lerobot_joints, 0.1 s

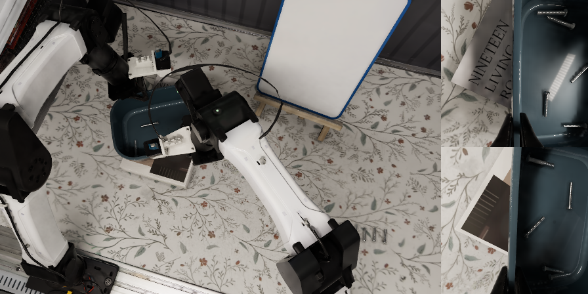R joints 47 139 135 -70 -13 -73, 330 112 103, 0 34 -94, 85 50 18, 7. L joints 3 123 108 -74 20 64, 425 268 101, 4 -35 -94, -88 -46 14, 7. Camera 136 -5 750, 31 8 -95, 27 -96 0
{"right_j1.pos": 47.1, "right_j2.pos": 138.9, "right_j3.pos": 134.8, "right_j4.pos": -70.5, "right_j5.pos": -12.7, "right_j6.pos": -72.9, "right_grip.pos": 7, "left_j1.pos": 2.6, "left_j2.pos": 122.5, "left_j3.pos": 108.1, "left_j4.pos": -74.3, "left_j5.pos": 19.7, "left_j6.pos": 64.1, "left_grip.pos": 7}

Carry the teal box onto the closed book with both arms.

{"right_j1.pos": 47.1, "right_j2.pos": 139.2, "right_j3.pos": 135.3, "right_j4.pos": -71.0, "right_j5.pos": -13.5, "right_j6.pos": -73.7, "right_grip.pos": 47, "left_j1.pos": 2.4, "left_j2.pos": 122.3, "left_j3.pos": 108.1, "left_j4.pos": -74.2, "left_j5.pos": 19.1, "left_j6.pos": 64.3, "left_grip.pos": 47}
